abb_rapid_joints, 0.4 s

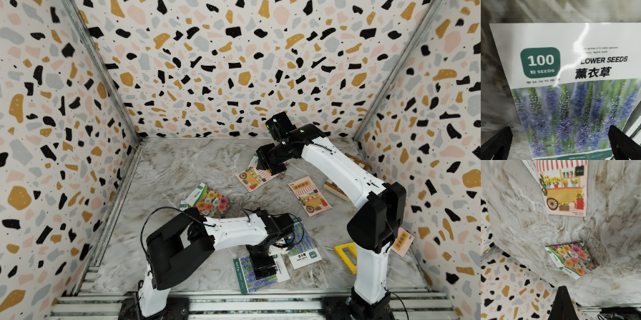R joints 30 118 116 -62 -14 94, 406 -20 200, 24 43 -87, -81 -40 -42, 0. L joints -63 115 75 -53 7 12, 139 -11 20, -13 -1 -99, -95 -27 13, 94. Camera -55 61 795, 64 -2 -77, -1 -100 1
T_ROB_R: MoveAbsJ [29.6,118.3,115.7,-62.0,-14.5,93.7], vmax, fine, tool0;
T_ROB_R: g_MoveTo 0.0;
T_ROB_L: MoveAbsJ [-63.0,115.0,74.8,-53.0,7.0,11.6], vmax, fine, tool0;
T_ROB_L: g_MoveTo 94.0;

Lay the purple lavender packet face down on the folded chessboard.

T_ROB_L: MoveAbsJ [-65.0,114.5,72.9,-50.7,7.5,10.0], vmax, fine, tool0;
T_ROB_L: g_MoveTo 94.8;
